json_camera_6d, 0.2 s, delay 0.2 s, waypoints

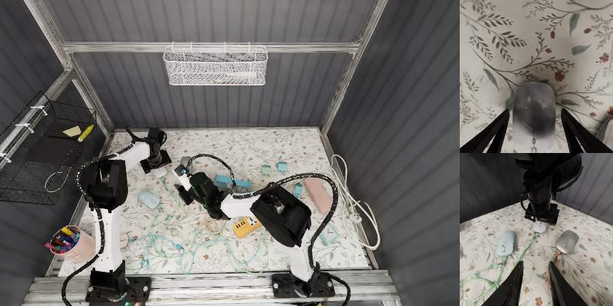R -192 119 881, -71 -22 67, 63 -61 48, 39. L -342 60 1063, -17 34 92, 86 -40 31, 79. Camera 885, 0 -63 -78
{"right": {"position": [-0.192, 0.119, 0.881], "rotation": [-0.303, -0.763, -0.571, 0.633, -0.609, 0.478], "gripper": 0.039}, "left": {"position": [-0.342, 0.060, 1.063], "rotation": [-0.479, -0.848, 0.227, 0.861, -0.403, 0.311], "gripper": 0.079}}

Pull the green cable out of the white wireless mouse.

{"right": {"position": [-0.192, 0.119, 0.882], "rotation": [-0.303, -0.770, -0.562, 0.632, -0.604, 0.485], "gripper": 0.039}, "left": {"position": [-0.342, 0.063, 1.065], "rotation": [-0.467, -0.848, 0.249, 0.870, -0.390, 0.302], "gripper": 0.038}}
